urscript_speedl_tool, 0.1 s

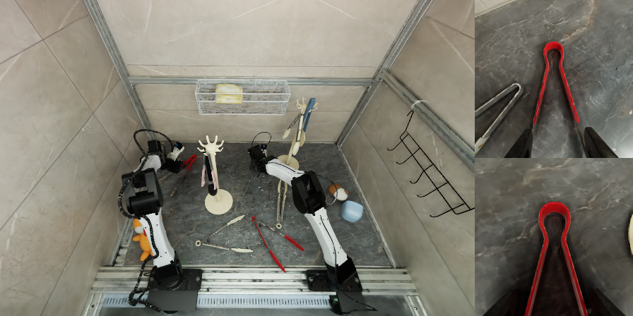R 142 871 672, 13 78 61, 98 -1 -19, 70. L -304 819 637, 32 78 53, 87 -2 -50, 49. Camera 885, 1 77 64, 100 -1 0

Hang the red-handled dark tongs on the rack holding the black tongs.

speedl(in_tool([0.000, 0.000, 0.000, 0.00, 0.00, 0.00]), a=5) # right
rq_move(64) # right
speedl(in_tool([0.005, 0.002, 0.004, 0.00, 0.00, 0.00]), a=5) # left
rq_move(120) # left
